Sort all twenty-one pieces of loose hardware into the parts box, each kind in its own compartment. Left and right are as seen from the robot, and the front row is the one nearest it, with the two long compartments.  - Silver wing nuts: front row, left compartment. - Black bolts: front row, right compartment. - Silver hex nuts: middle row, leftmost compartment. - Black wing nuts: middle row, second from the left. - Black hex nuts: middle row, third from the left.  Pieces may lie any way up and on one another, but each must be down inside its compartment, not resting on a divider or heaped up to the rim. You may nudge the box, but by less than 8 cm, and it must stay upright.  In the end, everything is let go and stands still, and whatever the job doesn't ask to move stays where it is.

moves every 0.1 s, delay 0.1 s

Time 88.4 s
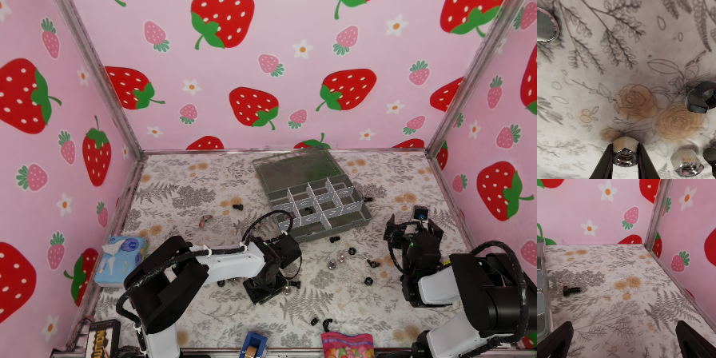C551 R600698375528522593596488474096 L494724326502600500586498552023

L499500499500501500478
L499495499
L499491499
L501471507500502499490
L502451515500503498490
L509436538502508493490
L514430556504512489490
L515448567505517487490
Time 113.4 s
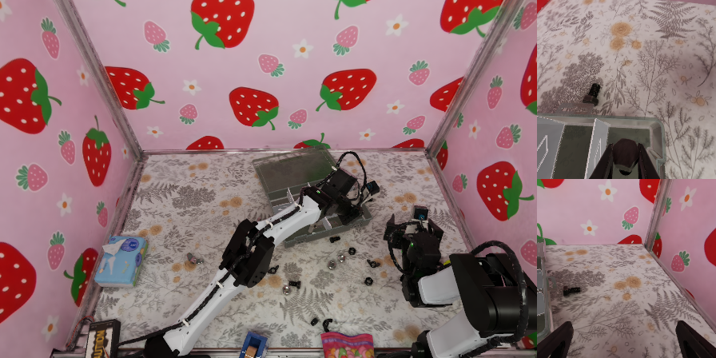C551 R600698375528522593596488474096 L569712390567568529533508406023

L503496509502499497490
L503496510503499496490
L502498507502499497490
L503499505502499497490
L502500504
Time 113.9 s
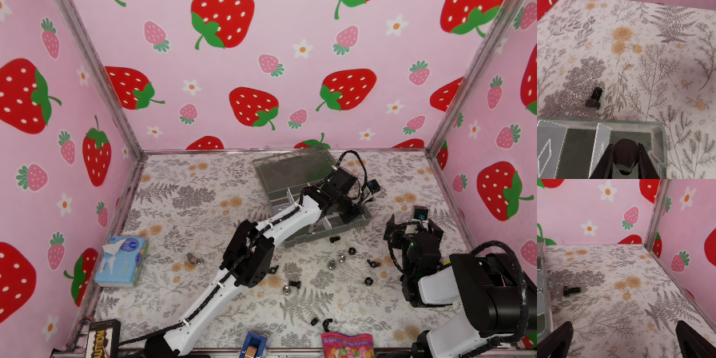C551 R600698375528522593596488474096 L570711391568567530533509406023

L501502503
L500504501
L499503501
hold
hold
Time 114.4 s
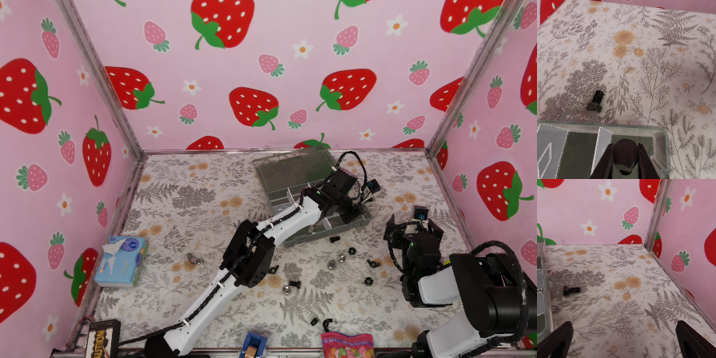C551 R600698375528522593596488474096 L570711392569565531534509406023

hold
L499500500500500501514
L499500500500500501506
L499500500500500501505
hold
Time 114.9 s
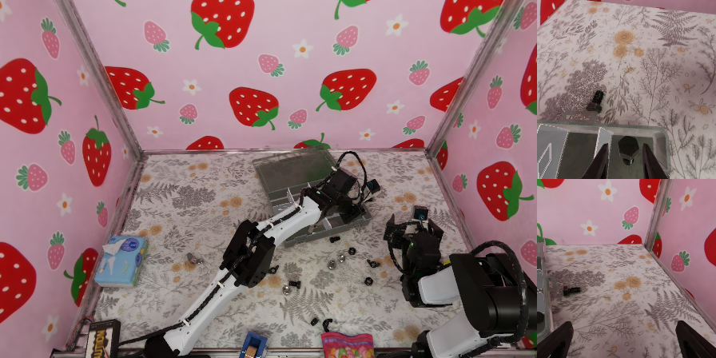C551 R600698375528522593596488474096 L570711392569565531534509406031

hold
hold
hold
L496496498
L492493497
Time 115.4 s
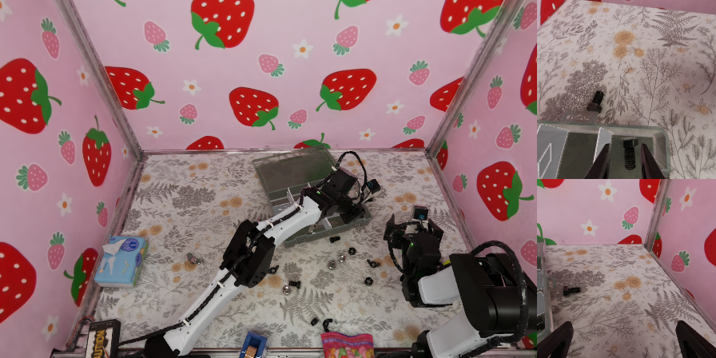C551 R600698375528522593596488474096 L570711392569565531534509406029

L476479490
L462457484
L448437476500500500500
L447420474502500497500
L449424463498498501500
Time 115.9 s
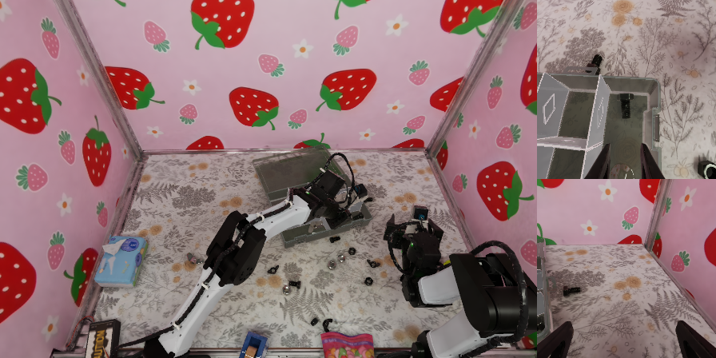C551 R600698375528522593596488474096 L558712386563572528535505406029

L449440449492495507500
L446469433484491516500
L440496422476487524500
L437519412473484530510
L434531409472481533510
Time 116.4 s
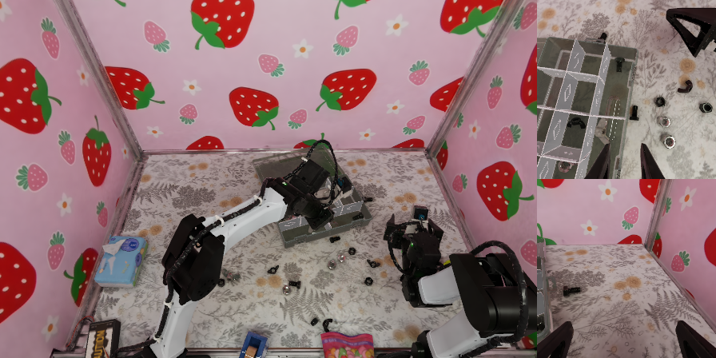C551 R600698375528522593596488474096 L538690372555579527543501410029

L430543410474479535514
L428549414477478536509
L436547428482480531509
L445541441487482526505
L462524463493487517500
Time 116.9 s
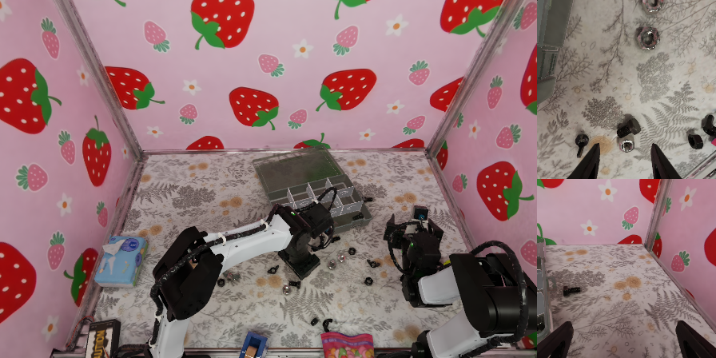C551 R600698375528522593596488474096 L516709338512599503563495422049

L476510479498491510500
L485500489500495505500
L488497490500497504500
L489496490499499504500
L489496490499499503500
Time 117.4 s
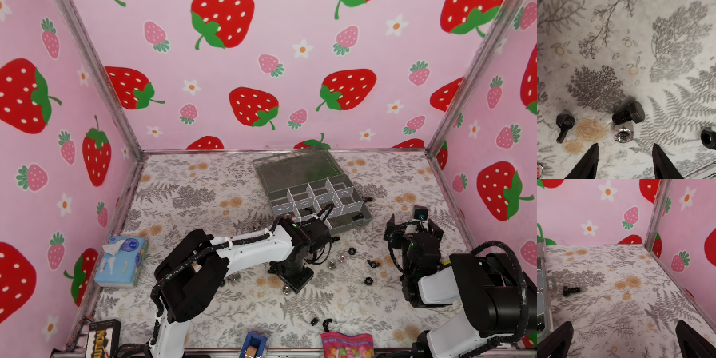C551 R600698375528522593596488474096 L511715333503600500570498428051

L489496490499500503500
L490496490499500503500
L491495491
L493496493
L494498495
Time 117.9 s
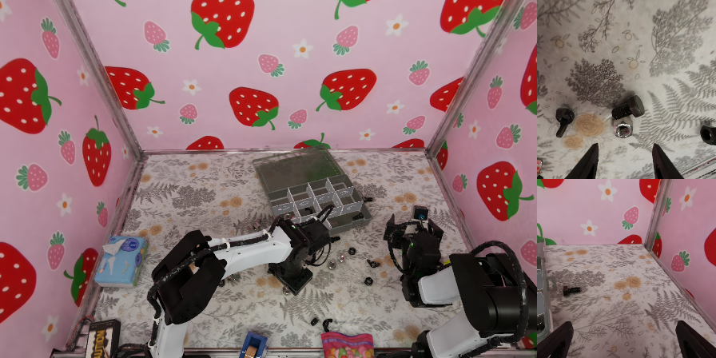C551 R600698375528522593596488474096 L511714332503600500570498429051

L496501497
L498501499
hold
hold
hold
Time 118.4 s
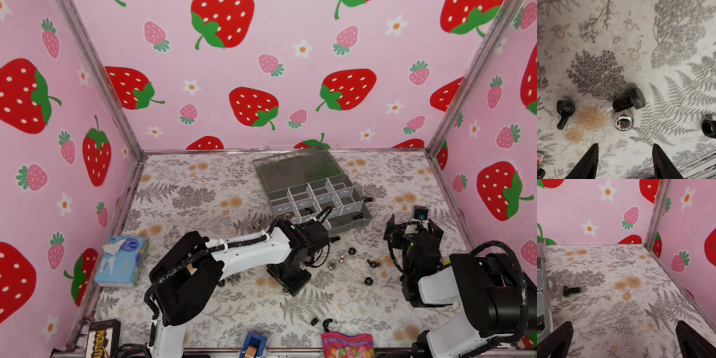C551 R600698375528522593596488474096 L509713330501600500570499429051

hold
L500505501500496500500
L500510501500492500500
L501523501500491500500
L502535502500491500500
L504533503501494499500
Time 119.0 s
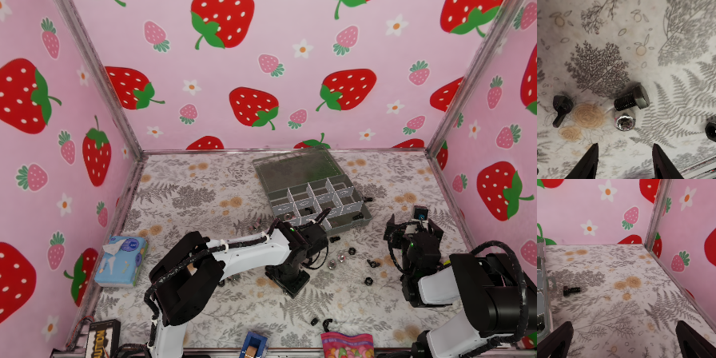C551 R600698375528522593596488474096 L508716330500600499574499433051

L505529504501496500500
L506518504
L506511504
L504510503
L502510502
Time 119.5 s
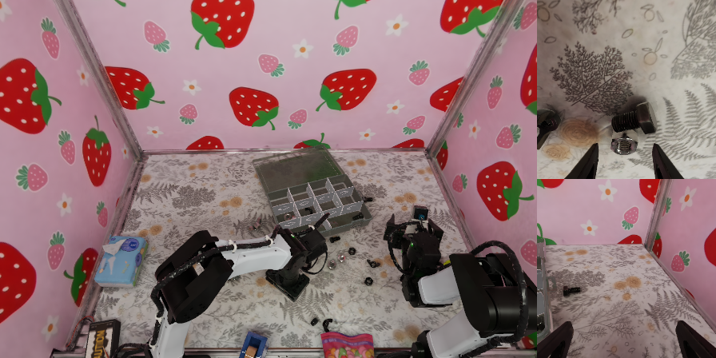C551 R600698375528522593596488474096 L508722330501600500577500436051

L502510502
L501509501
L501508501
L501504501
hold
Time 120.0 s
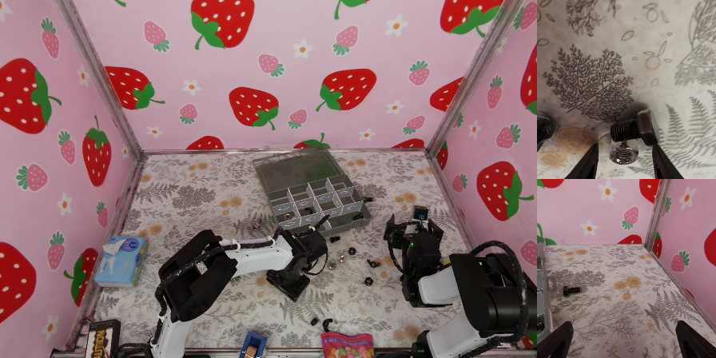C551 R600698375528522593596488474096 L509724330500600500577500436051

hold
hold
hold
L500500500500500500460
L500500500500500500460
L500500500500500500467
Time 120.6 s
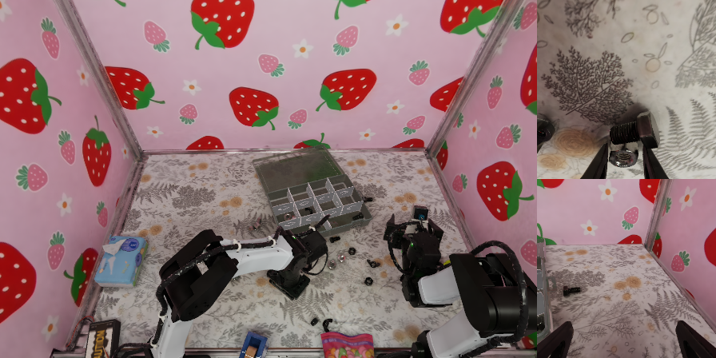C551 R600698375528522593596488474096 L509724330500600500577500436029

L500500500500500500477
L500500500500500500477
L499500500500500500477
L499496500
L499491500
L500471501
L499452503500499500490
L500437518503491499490
